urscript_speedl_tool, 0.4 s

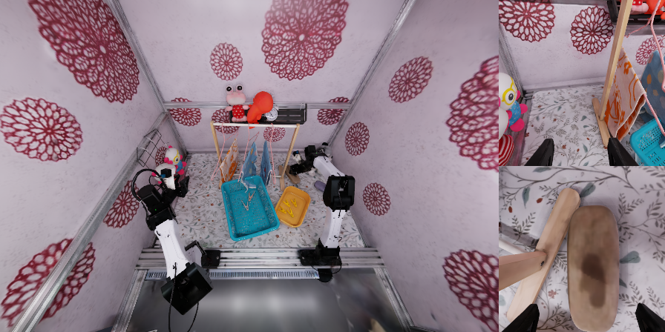R 316 800 608, -25 91 33, 92 11 37, 82. L -323 591 408, 20 19 96, 98 -2 -20, 49. Camera 891, 0 77 63, 100 0 0

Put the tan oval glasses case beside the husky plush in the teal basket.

speedl(in_tool([-0.021, 0.014, 0.070, 0.00, 0.01, 0.00]), a=5) # right
rq_move(28) # right
speedl(in_tool([0.000, 0.000, 0.000, 0.00, 0.00, 0.00]), a=5) # left
rq_move(119) # left
